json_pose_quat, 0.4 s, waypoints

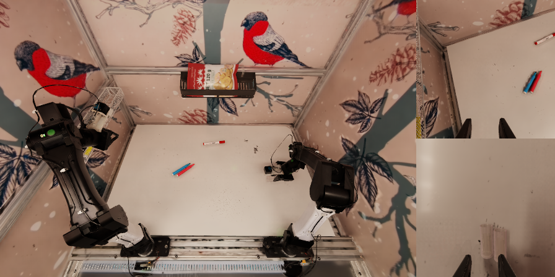R 317 -319 41, 1 32 -95, 99 10 5, 27. L 313 406 389, 70 -15 -70, -30 -95 -9, 26. Camera -100 46 874, 64 0 -77, 0 -100 1
{"right": {"position": [0.317, -0.319, 0.041], "rotation": [0.104, -0.660, -0.733, -0.126], "gripper": 0.027}, "left": {"position": [0.313, 0.406, 0.389], "rotation": [0.015, 0.908, -0.158, 0.388], "gripper": 0.026}}

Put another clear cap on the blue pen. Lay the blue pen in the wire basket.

{"left": {"position": [0.348, 0.318, 0.262], "rotation": [0.073, 0.877, -0.276, 0.386], "gripper": 0.027}}
